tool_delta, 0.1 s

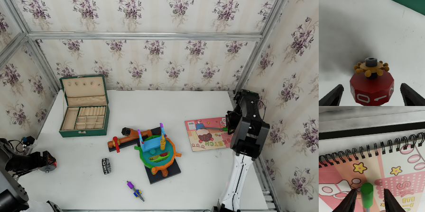R 387 837 555, -7 100 -3, -10 -4 -99, 42. L -503 807 341, 20 91 35, 93 -29 23, 89. Camera 867, 1 76 65, 100 -2 0

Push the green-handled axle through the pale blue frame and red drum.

R501497504502501500501 L492500516499496497499
